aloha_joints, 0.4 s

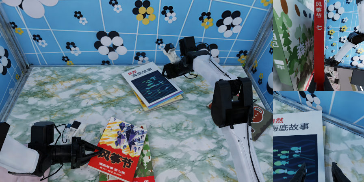R joints 10 153 138 -38 -16 -12, 634 -147 54, 53 36 -76, 48 -87 -8, 45. L joints -4 92 15 35 70 -46, 227 130 73, 18 -95 -24, 1 -24 97, 12. Camera -101 12 716, 68 -1 -73, -1 -100 0
[-0.065, 1.610, 0.265, 0.603, 1.225, -0.804, 0.13, 0.174, 2.674, 2.416, -0.662, -0.277, -0.209, 0.48]

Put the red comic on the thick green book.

[-0.159, 1.483, 0.336, 0.228, 1.155, -0.706, 0.58, 0.174, 2.674, 2.416, -0.662, -0.277, -0.209, 0.49]
